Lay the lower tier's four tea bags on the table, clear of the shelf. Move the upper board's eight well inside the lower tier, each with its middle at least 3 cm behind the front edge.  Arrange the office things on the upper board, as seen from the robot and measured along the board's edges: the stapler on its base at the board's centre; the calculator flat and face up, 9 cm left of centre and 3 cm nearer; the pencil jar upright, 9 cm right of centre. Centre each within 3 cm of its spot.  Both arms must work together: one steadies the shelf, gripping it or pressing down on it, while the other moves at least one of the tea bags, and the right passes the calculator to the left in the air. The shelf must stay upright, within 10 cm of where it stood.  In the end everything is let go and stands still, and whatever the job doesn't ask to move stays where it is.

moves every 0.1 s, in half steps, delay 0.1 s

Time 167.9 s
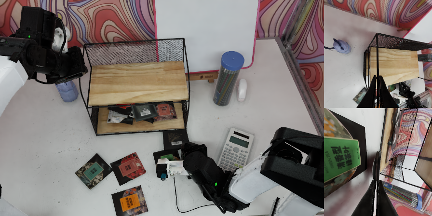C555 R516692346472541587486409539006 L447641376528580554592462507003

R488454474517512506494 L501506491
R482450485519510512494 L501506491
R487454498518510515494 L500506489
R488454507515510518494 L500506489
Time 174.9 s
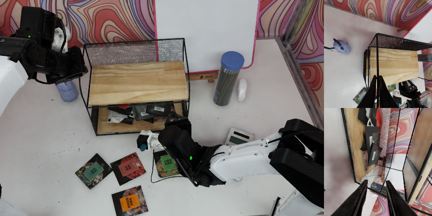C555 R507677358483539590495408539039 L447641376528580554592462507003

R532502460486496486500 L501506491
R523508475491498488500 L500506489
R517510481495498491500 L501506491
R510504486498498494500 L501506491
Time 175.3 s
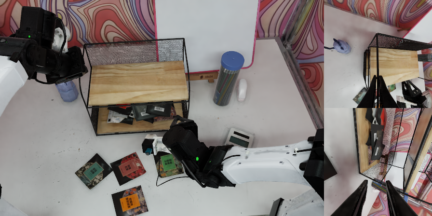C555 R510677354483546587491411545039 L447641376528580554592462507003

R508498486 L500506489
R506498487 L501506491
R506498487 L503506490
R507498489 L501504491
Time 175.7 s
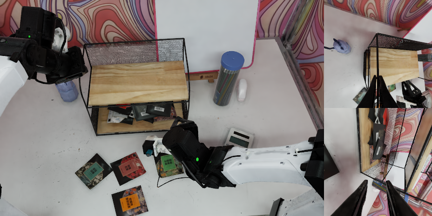C555 R510677353483546587490411545039 L447641376528580554592462507003

R507500495 L500506489
R506500498 L501506491
L501506491
L500506489
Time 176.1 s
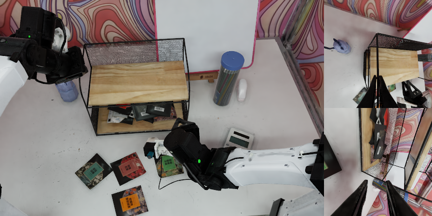C555 R511677352483547587489412545039 L447641376528580554592462507003

L501506491
L501506491
R514504493486510509540 L500506489
R529510485472520517540 L500506489
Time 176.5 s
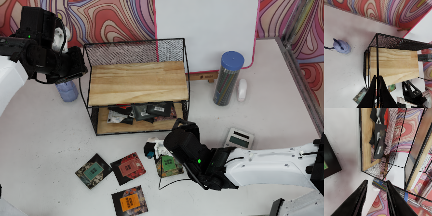C555 R512677352483547587490412546057 L447641376528580554592462507003

R547506476455534529536 L500506489
R556500473444546540516 L501506491
R564496472438556546508 L501506491
R571500468432560548500 L500506489
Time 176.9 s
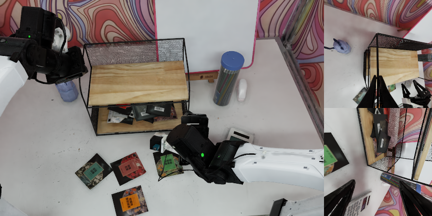C555 R519675349490561578515423562093 L447641376528580554592462507003

R574510464432564546500 L501506491
R572514463431568544500 L500506489
R569516466435572543500 L500506489
R564514470439574542500 L503506490
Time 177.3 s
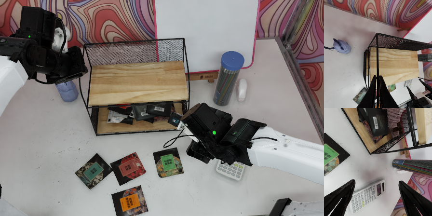C555 R530674347498580560553450569093 L447641376528580554592462507003

R561512475442578538500 L501506491
R559512481445580537500 L501506491
R555514486448582534500 L501506491
R553518489452584531500 L500506489
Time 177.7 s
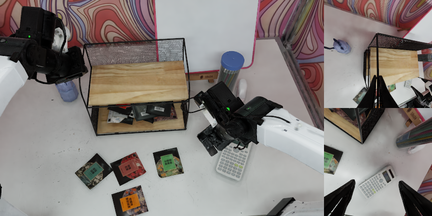C555 R542674348503592540585477547093 L447641376528580554592462507003

R551518494454586525500 L500506489
R549516499455588523500 L501506491
R548514502457588522500 L500506489
R548514504459590521500 L501506491
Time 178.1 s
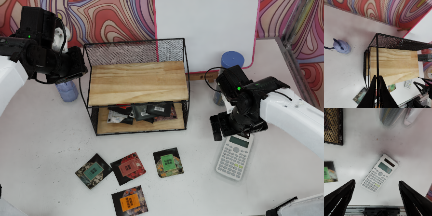C555 R550676350506597523599491513093 L447641376528580554592462507003

R545522511463586522500 L501506491
R542528521468582522500 L501506491
R532542512476558515500 L500506489
R523550500479536508500 L500506489
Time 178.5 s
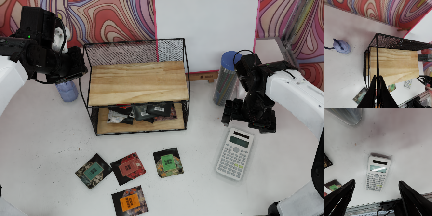C555 R561680355503600505594499467093 L447641376528580554592462507003

R508536493487516505500 L501506491
R499526492489508504500 L501506491
R497516492491504503500 L501506491
R497512492491502503500 L501506491
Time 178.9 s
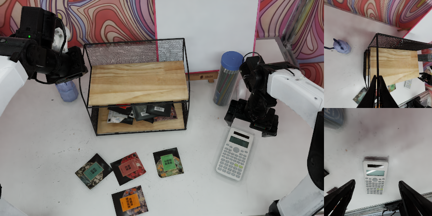C555 R562683355503600503592498461093 L447641376528580554592462507003

R497512492491502503500 L500506489
R497512492491502503500 L500506489
R498510494492502503500 L501506491
R500504494 L500506489
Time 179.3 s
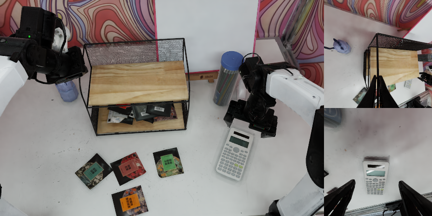C555 R561685354502600500592498461093 L447641376528580554592462507003

R501500496 L500506489
R501498497 L501506491
L501506491
L501506491
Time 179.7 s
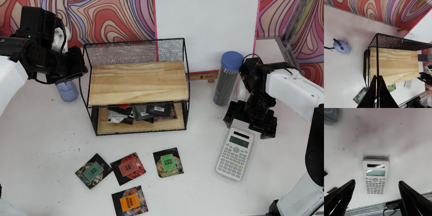C555 R561685354501600499592498460093 L447641376528580554592462507003

L501506491
L501506491
L500506489
R495524508504502501500 L500506489
R488552515507504502500 L501506491
